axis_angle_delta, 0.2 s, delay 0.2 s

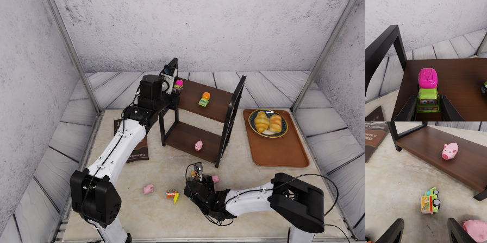R 275 26 63, 84 18 -52, 22 -98 1, 57. L 486 111 374, 85 -43 -29, -46 -89 0, 28. Camera -147 86 893, 67 0 -74, -1 -100 0

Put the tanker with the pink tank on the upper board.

right position: 0.1 -0.5 -0.4; rotation: -0.32 -0.60 -0.73 1.5; gripper: 5.7
left position: 0.0 0.0 0.0; rotation: 0.27 -0.12 0.96 0.1; gripper: 1.5
